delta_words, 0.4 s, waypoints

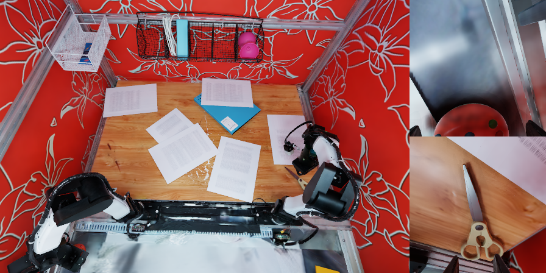R 449 861 291, 16 97 -19, 85 -3 53, 30. L -494 914 -38, -13 98 -14, -93 -7 35, 94. Camera 939, 1 88 47, 100 -2 0

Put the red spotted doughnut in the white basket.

R right 33 up 12 near 80 tipaway 4 cw 30 open 1 L right 4 down 6 away 2 cw 1 open 1
